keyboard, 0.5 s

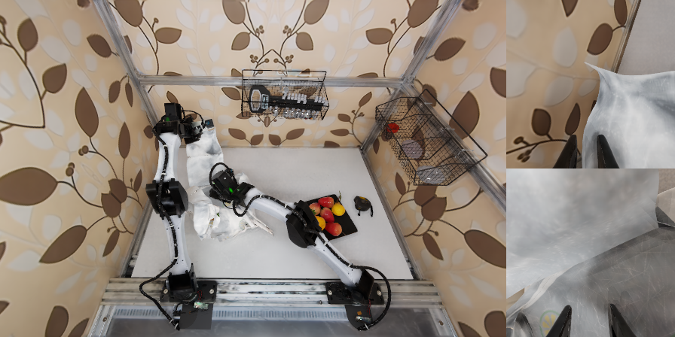R -177 828 519, -56 68 47, 78 63 0, 31. L -244 641 729, 30 64 70, 28 65 -71, 16. Camera 890, 0 78 62, 100 0 0

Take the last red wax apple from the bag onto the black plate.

R> d12 f5 w10 i8 q7 l4 x1 L> d2 f3 w2 x16
